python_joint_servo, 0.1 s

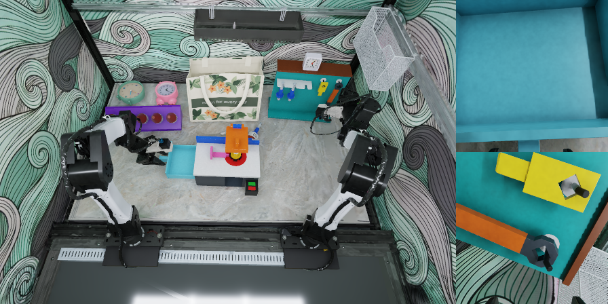R joints -23 101 56 34 -19 -112, 490 -460 216, 98 -7 -18, 20 30 93, 50. L joints 7 99 59 -56 37 104, 281 238 77, 0 -61 -79, -100 7 -5, 44. Camera -194 -12 931, 51 0 -86, 1 -100 1
right.servo_j([-0.403, 1.771, 0.976, 0.586, -0.333, -1.963])
right.gripper.move(0.050)
left.servo_j([0.118, 1.730, 1.037, -0.970, 0.644, 1.810])
left.gripper.move(0.044)

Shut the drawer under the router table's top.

right.servo_j([-0.402, 1.763, 0.971, 0.582, -0.331, -1.964])
left.servo_j([0.031, 1.693, 0.993, -0.903, 0.695, 1.644])
